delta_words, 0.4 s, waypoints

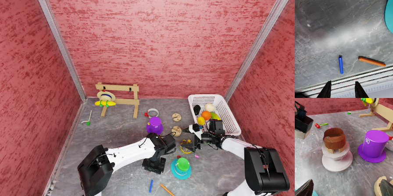R 219 755 418, -93 31 21, 22 0 98, 87. L 46 791 251, 4 99 -13, 95 -8 -29, 29. Camera 888, 1 72 69, 100 -2 0

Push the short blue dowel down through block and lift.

R right 0 tipaway 0 open 1 L left 3 down 13 near 10 tipnear 2 ccw 3 tipleft 5 close 1
